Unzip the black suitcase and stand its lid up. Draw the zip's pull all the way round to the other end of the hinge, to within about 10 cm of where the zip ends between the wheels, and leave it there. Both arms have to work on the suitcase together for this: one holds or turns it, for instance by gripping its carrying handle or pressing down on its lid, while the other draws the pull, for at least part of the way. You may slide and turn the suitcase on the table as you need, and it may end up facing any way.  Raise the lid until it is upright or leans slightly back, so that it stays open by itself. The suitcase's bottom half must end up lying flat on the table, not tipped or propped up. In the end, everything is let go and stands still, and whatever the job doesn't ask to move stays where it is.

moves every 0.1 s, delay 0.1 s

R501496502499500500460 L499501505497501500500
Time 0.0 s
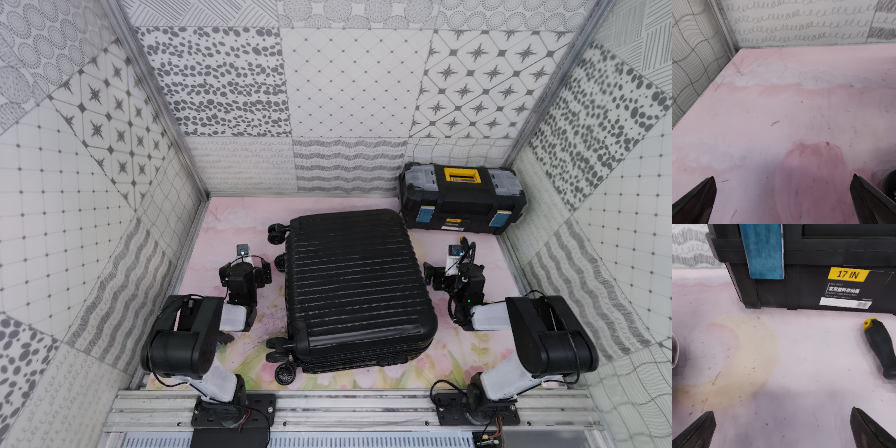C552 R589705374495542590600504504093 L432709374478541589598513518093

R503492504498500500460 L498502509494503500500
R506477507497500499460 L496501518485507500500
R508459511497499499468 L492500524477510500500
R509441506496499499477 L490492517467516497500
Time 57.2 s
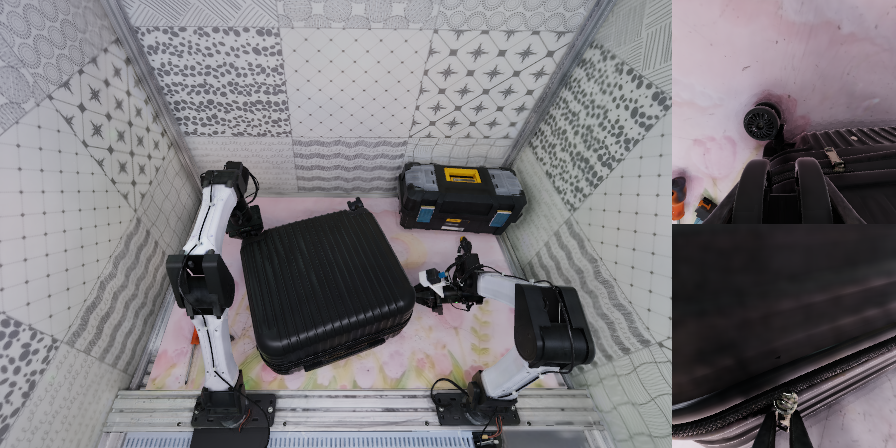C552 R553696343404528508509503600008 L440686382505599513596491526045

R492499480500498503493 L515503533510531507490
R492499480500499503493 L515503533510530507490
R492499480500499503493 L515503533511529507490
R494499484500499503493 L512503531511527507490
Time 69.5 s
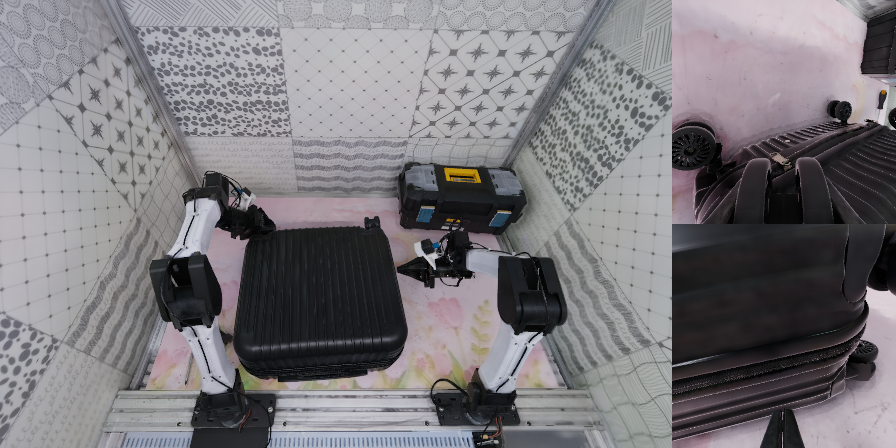C552 R552695363402520507510515598000 L453684386560575528577437502045

R504497484505501502500 L499503504503497488490
R504495482507501503500 L500502505504496484490
R503492479509501504500 L500501505504495481490
R502489479510501505500 L499501506505495480490
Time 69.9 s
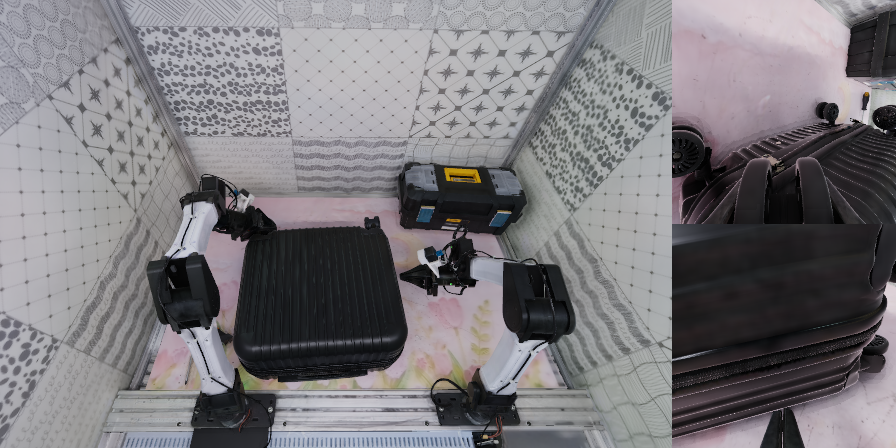C552 R553695357402520509512513598000 L453683386568567531570428501045

R502489478510500505500 L498501507504494480490
R501487478510500506500 L497501508504494481490
R500487478510500505500 L497501509504494481490
R499488476510500505500 L497502511504494482490
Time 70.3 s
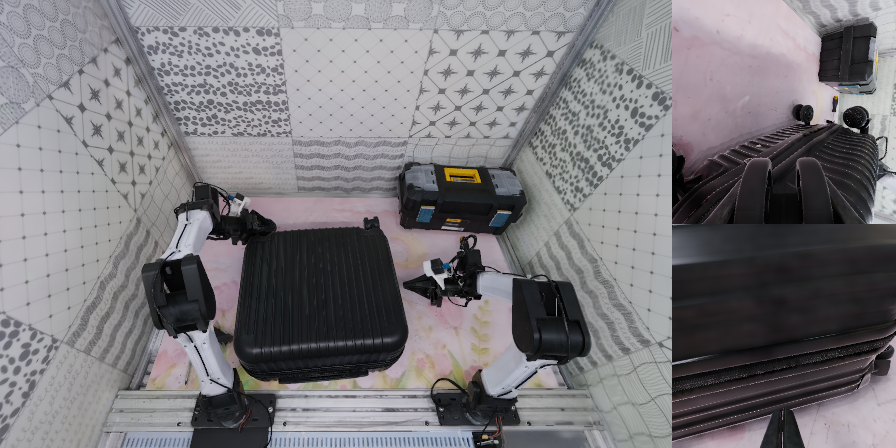C552 R554693348402517512513506599000 L454682385578552534555416502045

R498487477509499505500 L496502512503494484490
R498487478508499505500 L496503513503494486490
R498487478506499504500 L495504513500495488490
R498488477504499504500 L495505514496495490490
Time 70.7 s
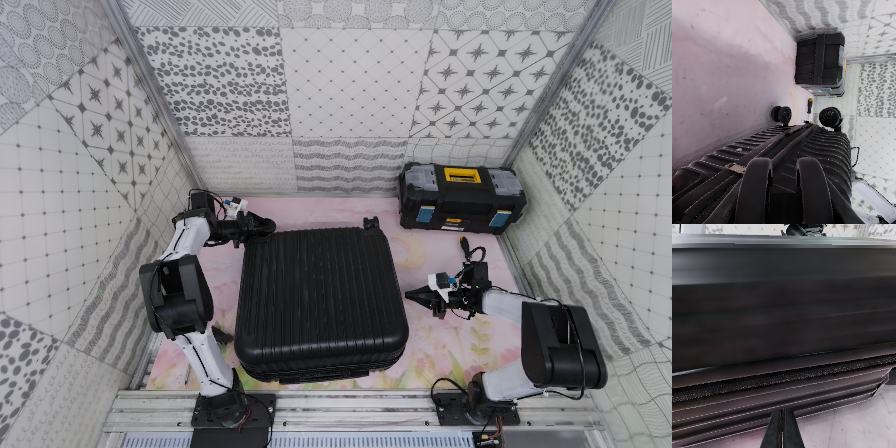C552 R554690339402513514514499599000 L455680385585537536540408501045

R498488477503499504500 L494506514493495493490
R498489476501500505500 L494507514490495493490
R499493483500500504500 L494507514490494495490
R499493486499500504500 L494508515488493496490
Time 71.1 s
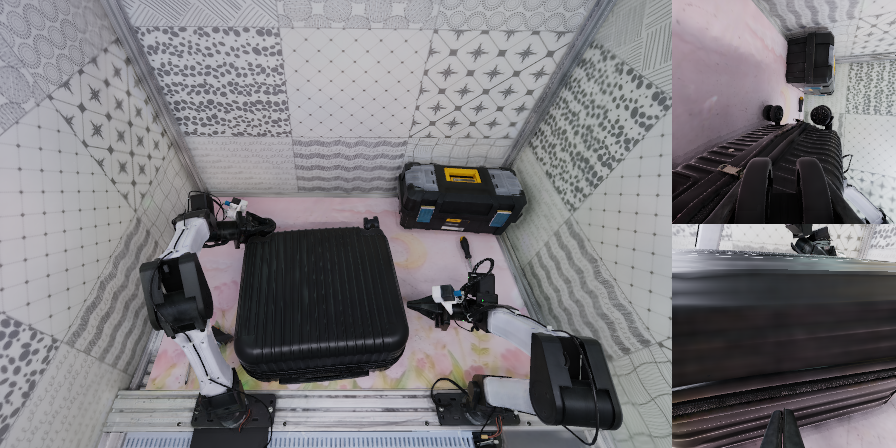C552 R553687331402511515514496599000 L455680385588532535534406501045

R499492489498499504500 L493509515486493497490
R499494488498499503500 L493509515485492497490
R499494489498499503500 L493509515483492497490
R499496490498499503500 L493510514481491497490
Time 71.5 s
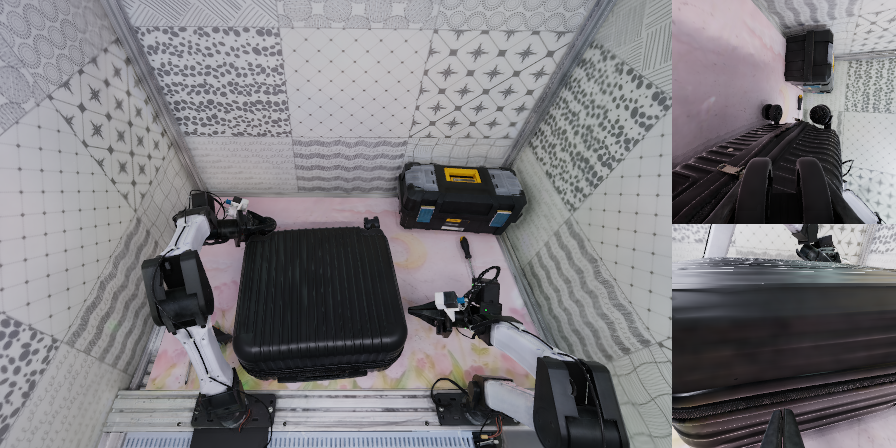C552 R553686327402509515515496599000 L455680386589532533534406500045

R499498490497499503500 L493510514480491497490
R499498493497499503500 L492511513478490497490
R499497495 L492512513475489496490
R499497498 L491512513472489496490
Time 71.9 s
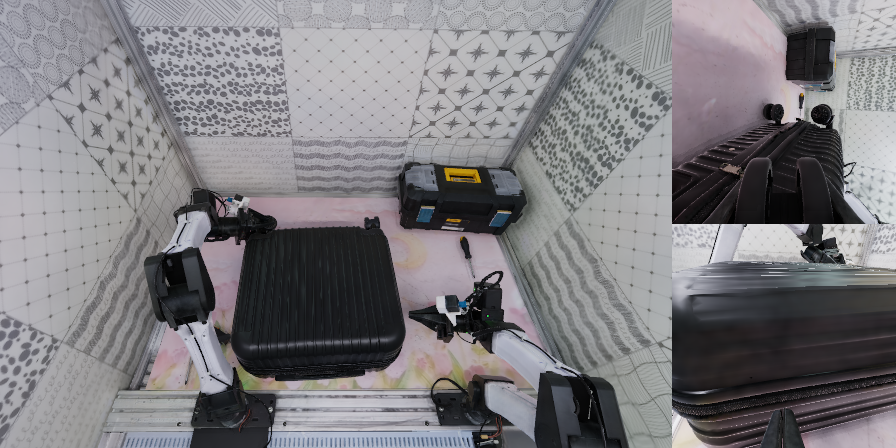C552 R553685324402508515515499599000 L455680387589533531535406500045

R500497499 L491513513469488495490
R500498500 L491514511467487495490
R500498500 L490514507465486494490
R500498500 L490515504465485494490
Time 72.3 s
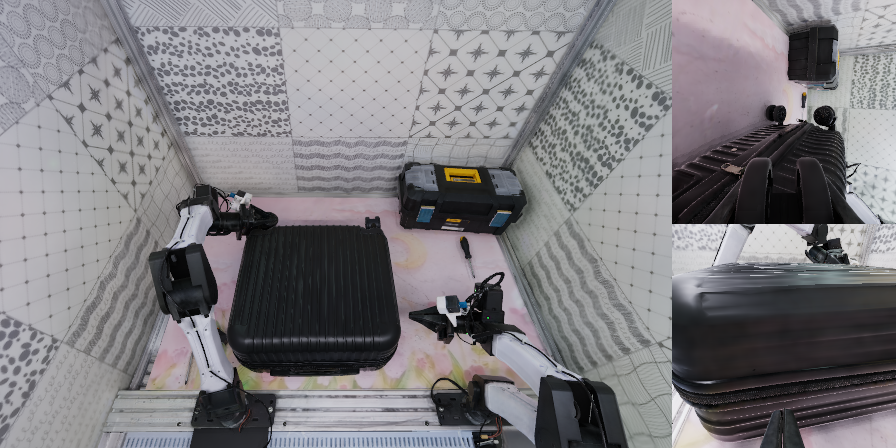C552 R553685323402507516516500599000 L455680390589535529537407499045

L490515503465485494490
L490514503466484494490
L490514503466484494490
L490514502466484494490
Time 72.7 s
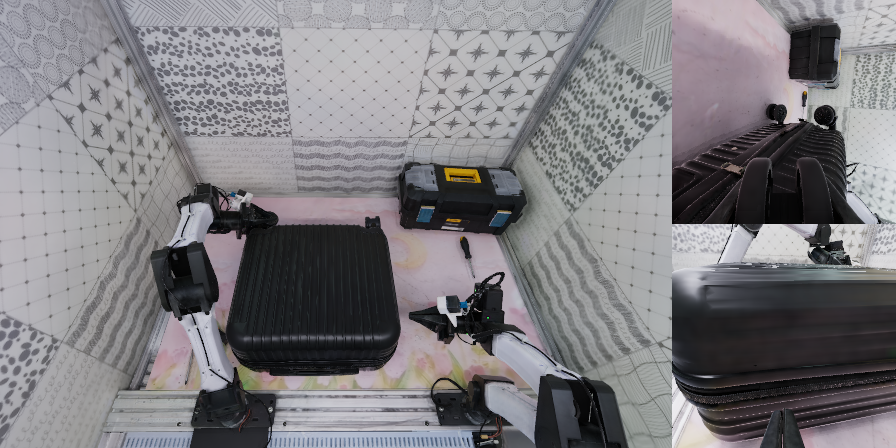C552 R553685323401506515515500599000 L455680391589536528537407500045

L490514502466484494490
R500498501 L490514502467484494490
R500499502 L490514502467484494490
R500499502 L490514502467484494490
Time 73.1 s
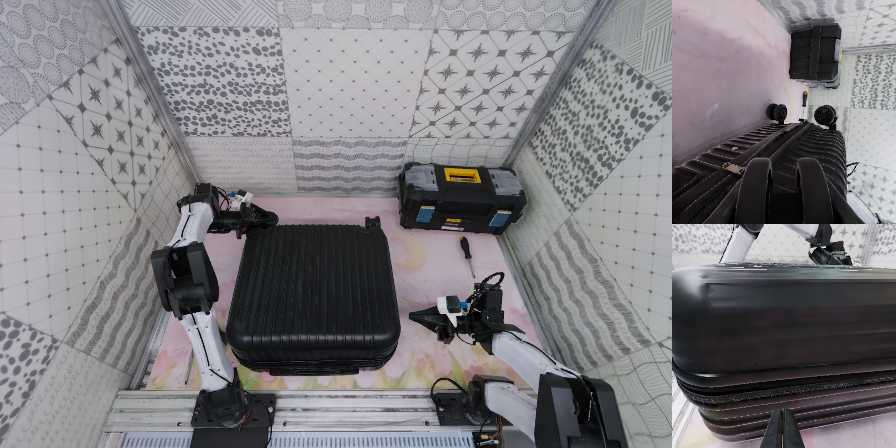C552 R553685323401506514514500599000 L455680391589536528538407501045

L490514502467484494490
L490514502467484494490
L490514502467484494490
L490514502467484494490
L490514502467484494490
L490514502467484494490
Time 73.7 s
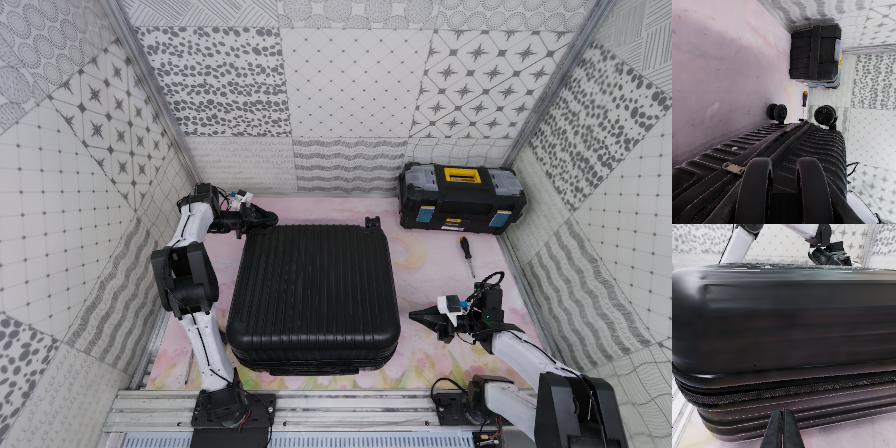C552 R553685323401506514514500599000 L455680391589536528538407501045

L490514503464483494490
L491514503462482494490
L492514504459480493490
L493513504456478493490
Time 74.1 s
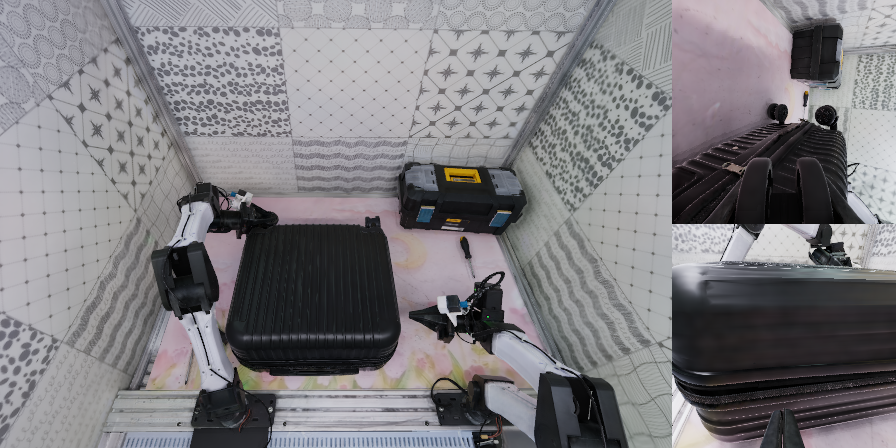C552 R553685323401506514514499599000 L455680391589537527538408502045

L494513505454477493490
L495512504452476492490
L495512504451476492490
L496511503451475492490
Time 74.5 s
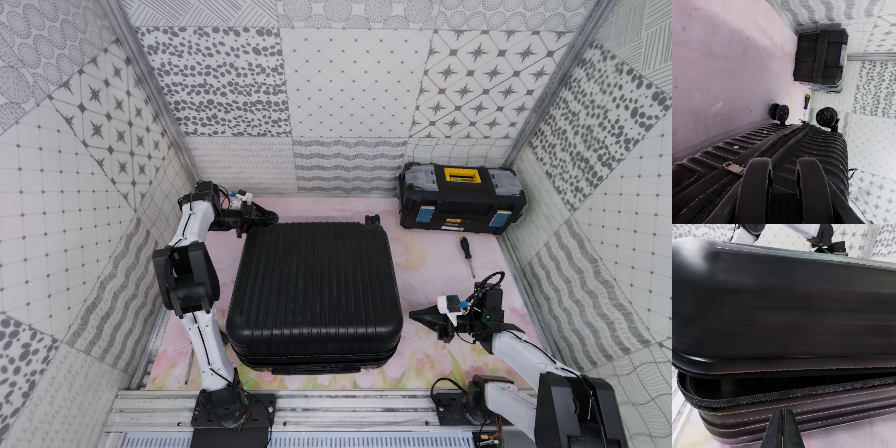C552 R553685323401506514514499599000 L455681392588539528539408508045

L496511502452476492490
L496511501454477492490
L496510500455478492490
L495510499457478492490
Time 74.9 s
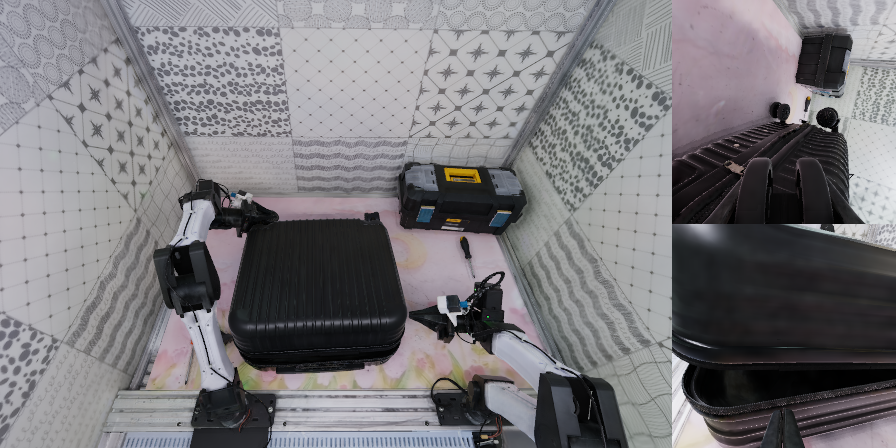C552 R553685323401506514514499599000 L455681393587541528539409514045

L495509498458479492490
L495509498459479492490
L495509497459479492490
L496509497460479492490
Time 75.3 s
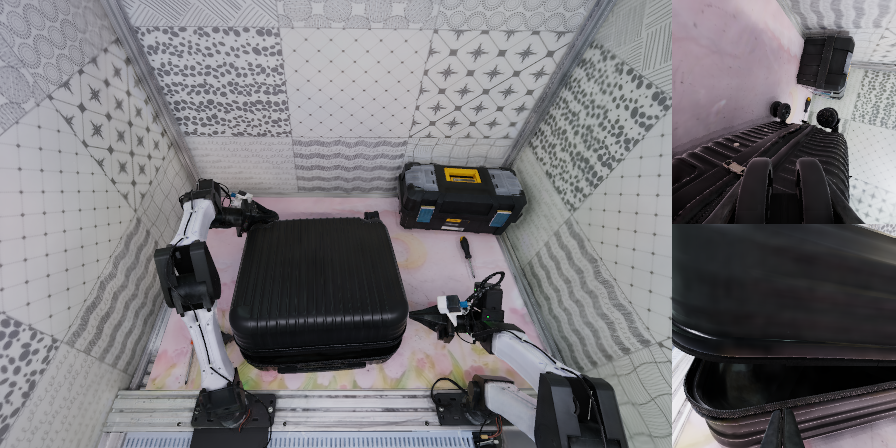C552 R553685323401506514514499599000 L455681394587542528538409517045

L497508497462480492490
L497508497463481492490
L498507497466482492490
L498506497468483492490
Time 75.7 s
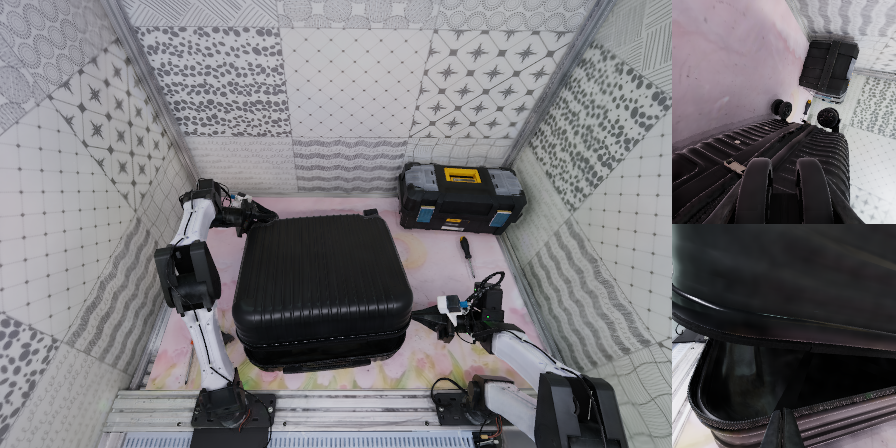C552 R553685323401506514514499599000 L455682394586544528538411524045

L498505497470484492490
L499505497471485492490
L499505497471485492490
L499505497472485492490
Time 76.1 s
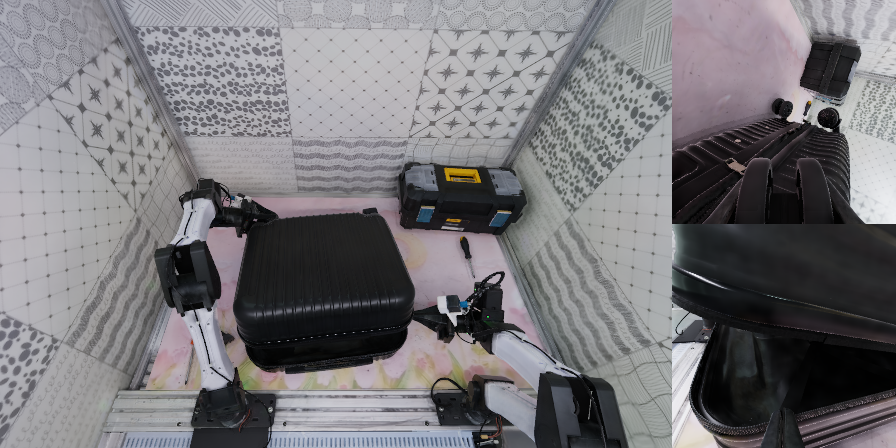C552 R553685323401506514514499599000 L455682394585544528537411527045

L499505497472485492490
L499504497473486492490
L499503497475487493490
L499503498477487493490
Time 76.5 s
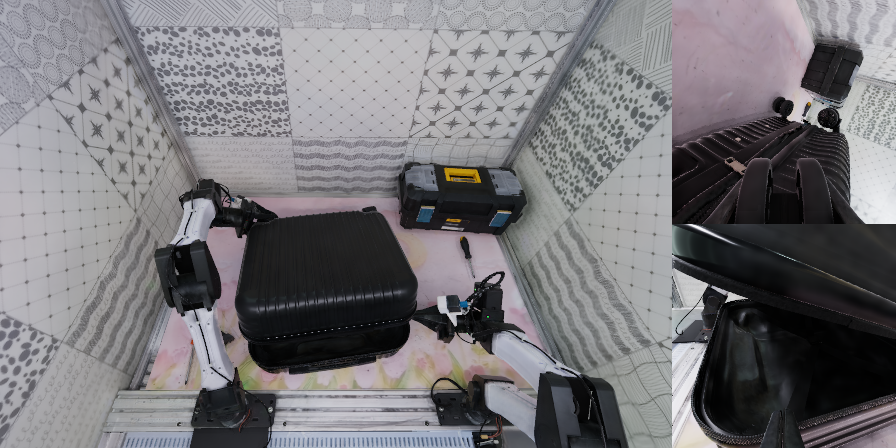C552 R553685323401506514514499599000 L455682394585545528536412532045

L499502498479488493490
L500502498480489493490
L500501499482490494490
L500501499483490494490
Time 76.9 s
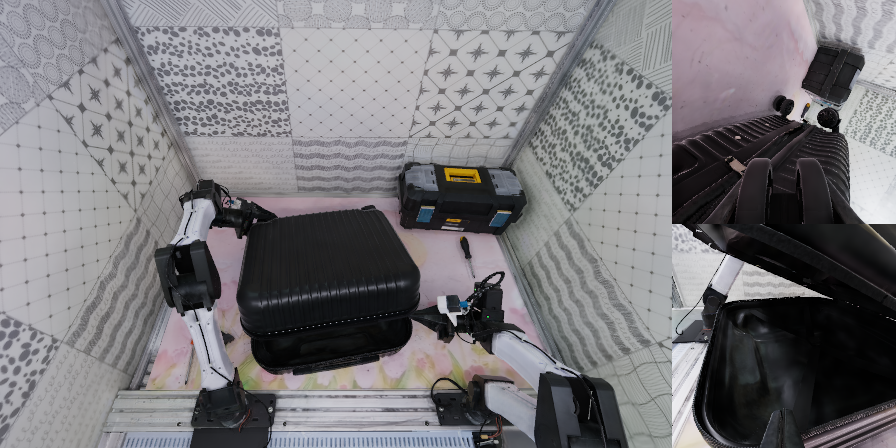C552 R553685323401506514514499599000 L455683393585546527534414538045

L500500499484491494490
L500500500486491495490
L500499500487492495490
L500499500488493495490
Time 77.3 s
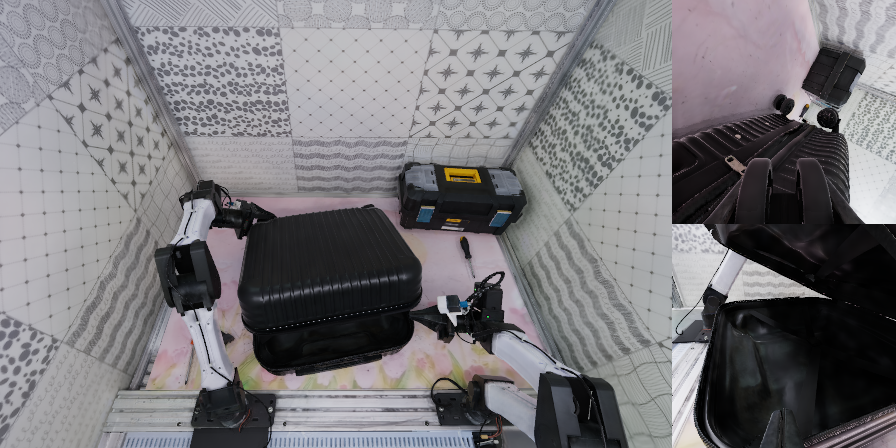C552 R553685323401506514514499599000 L455683393585546527532415542045

L501498501490494496490
L501498501491494496490
L501497501492495497490
L501497501494495497490
